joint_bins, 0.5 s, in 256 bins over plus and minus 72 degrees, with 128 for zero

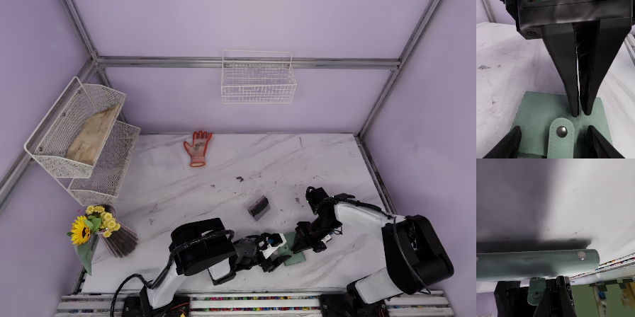R joints 18 88 45 -53 -36 87, 164 -142 45, -28 53 -80, -93 -36 8, 5. L joints -64 123 30 75 6 2, 177 -102 29, 33 -90 -28, -94 -35 0, 65. Camera -114 67 889, 63 -2 -78, -1 -100 1

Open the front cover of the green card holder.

127 124 124 139 129 136 53 128 128 128 128 128 128 171
